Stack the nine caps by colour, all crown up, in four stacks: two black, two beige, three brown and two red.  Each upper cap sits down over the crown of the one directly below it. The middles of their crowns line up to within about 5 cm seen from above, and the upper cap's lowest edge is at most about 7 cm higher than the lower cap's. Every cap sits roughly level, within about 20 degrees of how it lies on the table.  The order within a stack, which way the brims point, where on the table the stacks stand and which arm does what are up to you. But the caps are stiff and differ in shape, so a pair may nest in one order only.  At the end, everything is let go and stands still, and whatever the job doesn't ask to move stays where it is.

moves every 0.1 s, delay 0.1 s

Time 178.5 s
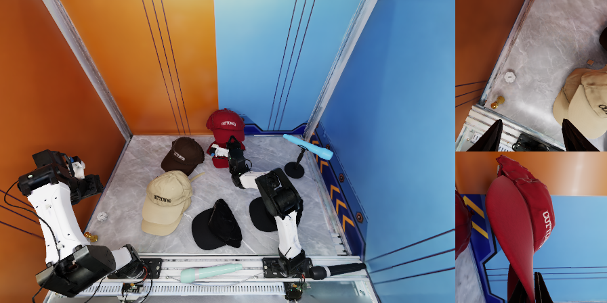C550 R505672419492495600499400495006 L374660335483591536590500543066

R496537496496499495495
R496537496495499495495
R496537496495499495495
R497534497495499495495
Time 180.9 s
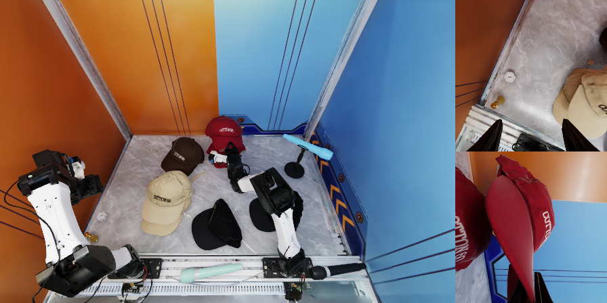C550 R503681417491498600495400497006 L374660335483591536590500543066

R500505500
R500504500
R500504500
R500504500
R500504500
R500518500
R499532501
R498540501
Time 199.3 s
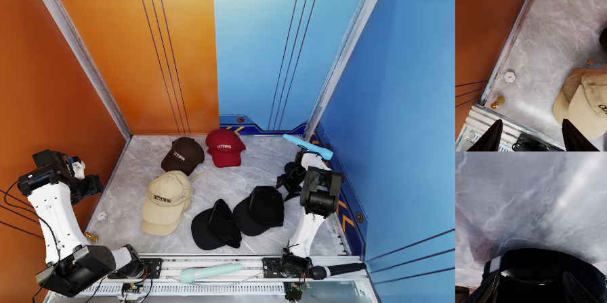C550 R567710361462591484540501408066 L374660335483591536590500543066

R503477488497497500500
R501490487496497500500
R501495489497498500500
R502495491
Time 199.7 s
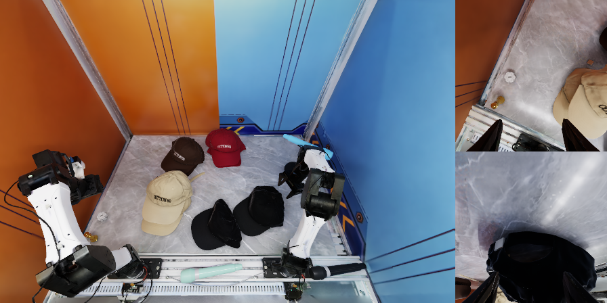C550 R567705360462591484541500409066 L374660335483591536590500543066

R502496492
R502496492
R502496492
R502496492
R502496492
R502496493
R501497495
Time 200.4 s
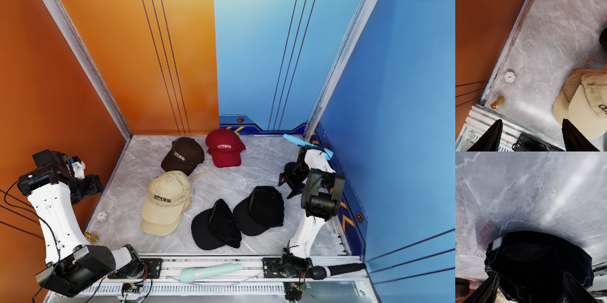C550 R568705359463591483541500409066 L374660335483591536590500543066

R500499496
R500500497
R500500498
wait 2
R499491497503495499500 L511497503501505497460
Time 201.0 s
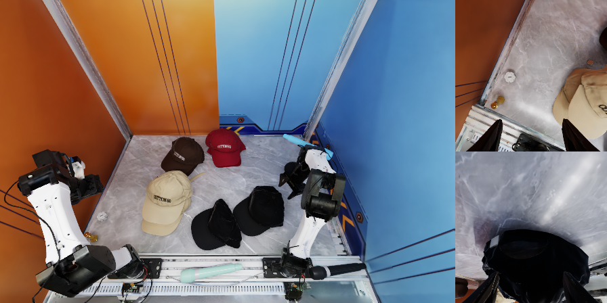C550 R568704359463591482542499409066 L374660335483591536590500543066

R499482496506490498500 L522494507503510495460
R499480494509487497500 L535495512504514494461
R499481493510486497500 L544497515504516494481
R498486492509485497500 L548499515505515494491
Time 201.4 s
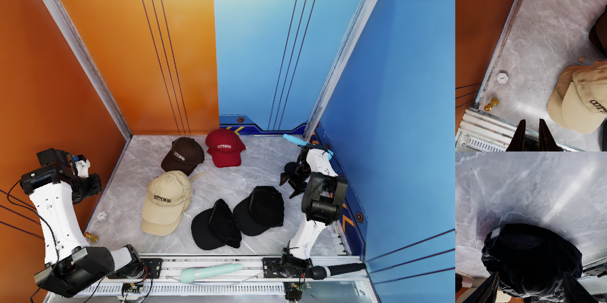C550 R568698358467593487549506413066 L382660338490591540595496532006

R498494493506488498500 L536500509504509494500
R497498493506487498500 L534504509503507494500
R496499493507487498500 L536505513503507494500
R496497494509485498500 L543507516504509494500
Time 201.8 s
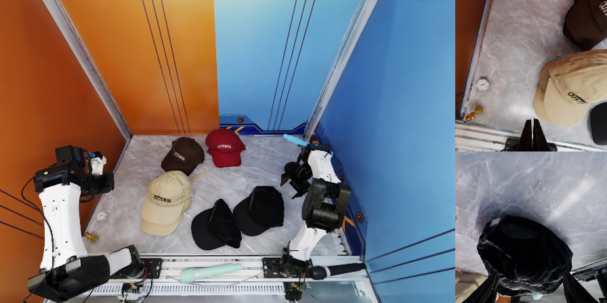C550 R568696355469595489558509419066 L392660341498591542597492522004

R497497499509488498500 L532504513504506495500
R498498500510487497500 L531504513505505495500
R498501499510486497500 L533505514505506495500
R497501497511485497500 L541507516505508494500
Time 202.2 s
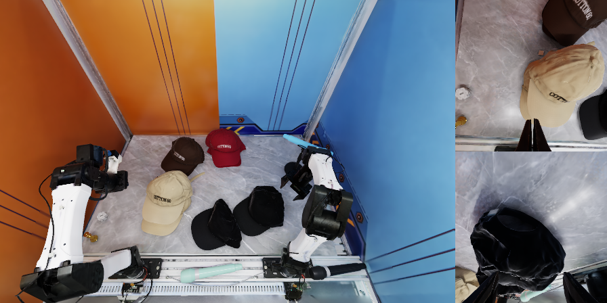C550 R568694351472596493568514428066 L405663345508590544599487510004

R498500501510488497500 L531504514505506495500
R498501502511487497500 L531504515505505495500
R498502502511486497500 L534505516505506495500
R497503499512485497500 L542508518505508494500
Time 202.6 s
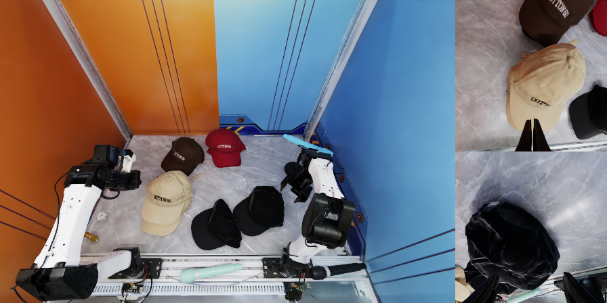C550 R568694348474597497575518436066 L414665348514588545599483502004

R498501502510487497500 L531507515504506495500
R498501502511487497500 L531508517503505495500
R498502502511486497500 L534509518504506495500
R497503499512485497500 L543511520504509494500
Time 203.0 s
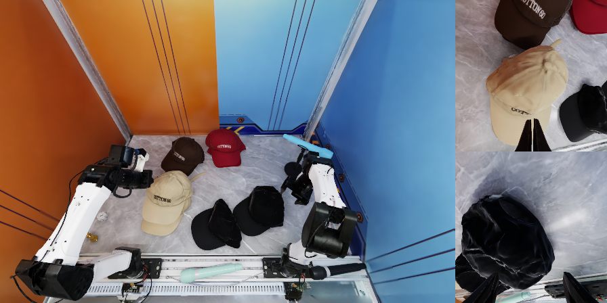C550 R567693346477597502582521447066 L425668352521586546598480492004

R498502502511488497500 L533509516503506495500
R499501503511487497500 L533508518504506494500
R499502503511486497500 L536509518504507494500
R499503501512485497500 L543512519504510494500
